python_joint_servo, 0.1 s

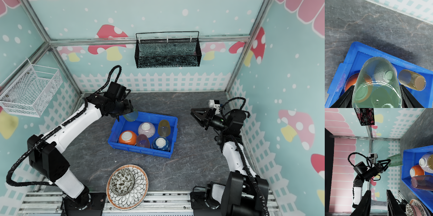R joints -15 68 37 32 -73 88, 316 -220 301, 52 85 -1, 4 -3 -100, 24. L joints -28 97 91 -50 -7 -37, 397 123 224, 54 -13 -83, 13 -96 24, 64. Camera -129 -76 880, 63 0 -77, -1 -100 -1
right.servo_j([-0.266, 1.193, 0.640, 0.565, -1.282, 1.536])
right.gripper.move(0.024)
left.servo_j([-0.486, 1.698, 1.590, -0.870, -0.123, -0.640])
left.gripper.move(0.064)

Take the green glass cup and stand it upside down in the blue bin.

left.servo_j([-0.491, 1.725, 1.598, -0.907, -0.182, -0.629])
left.gripper.move(0.057)
